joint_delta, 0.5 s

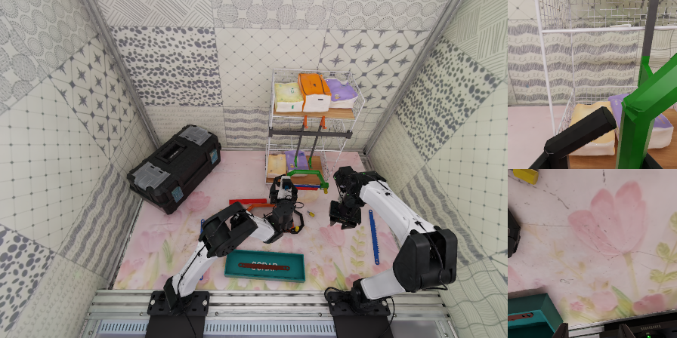R joints 10 87 71 -78 -3 27, 232 -255 141, -10 4 -99, -32 -95 -1, 37. L joints -57 131 70 65 -55 5, 413 -63 158, 100 -2 3, -2 -100 0, 61. Camera -119 62 894, 63 -1 -78, 0 -100 1

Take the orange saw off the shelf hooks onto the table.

R500500500500500500501 L506506497503520501459
